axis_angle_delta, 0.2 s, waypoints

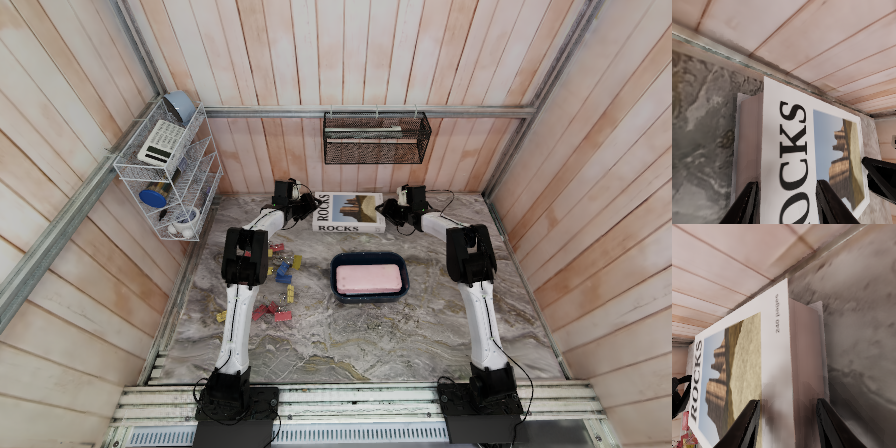R 626 -127 39, 61 55 -57, -5 -69 -72, 40. L 637 126 64, 60 -60 -53, -4 -68 73, 40. Camera -122 61 883, 63 -1 -78, -2 -100 0

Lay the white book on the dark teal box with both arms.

right position: -3.5 3.0 6.1; rotation: 0.46 -0.38 0.81 7.4; gripper: 3.9
left position: -4.7 -5.3 5.5; rotation: -0.46 -0.13 -0.88 8.8; gripper: 3.9
